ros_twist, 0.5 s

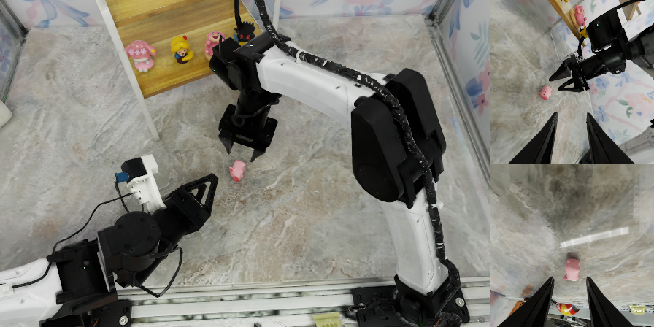R 308 -12 57, -18 19 -97, -36 -93 -11, 45. L 200 56 145, 79 -56 -26, -10 -54 83, 44. Camera -41 -4 701, 45 -2 -89, -5 -100 0

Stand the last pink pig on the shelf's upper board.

right_twist: {linear: {x: -0.021, y: -0.001, z: -0.053}, angular: {x: -0.03, y: 0.04, z: 0.01}}
right_gripper: {position: 0.045}
left_twist: {linear: {x: 0.000, y: 0.000, z: 0.000}, angular: {x: 0.00, y: 0.00, z: -0.01}}
left_gripper: {position: 0.045}
